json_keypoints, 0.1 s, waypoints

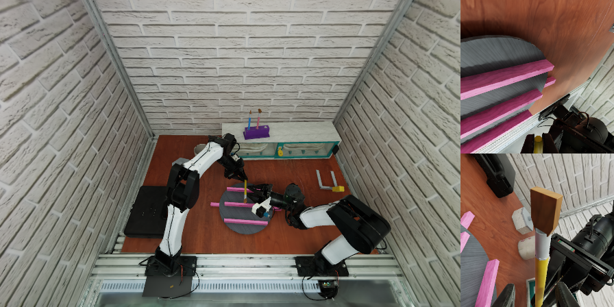R 261 -19 146, 37 93 -7, 38 -8 92, 34. L 339 -2 124, -28 -64 -72, 20 -77 61, 8. Camera -117 65 879, 63 0 -78, 0 -100 0
{"right": {"points": [217.3, -130.7, 154.6, 250.9, -17.2, 121.3, 271.6, -21.5, 170.8]}, "left": {"points": [372.4, 75.3, 209.6, 342.0, -12.5, 132.4, 336.4, 9.0, 115.2]}}

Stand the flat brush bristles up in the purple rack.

{"right": {"points": [225.1, -120.5, 156.4, 260.4, -7.4, 123.6, 281.5, -12.5, 172.6]}, "left": {"points": [372.7, 75.2, 208.9, 341.2, -9.4, 129.2, 337.2, 5.9, 117.0]}}
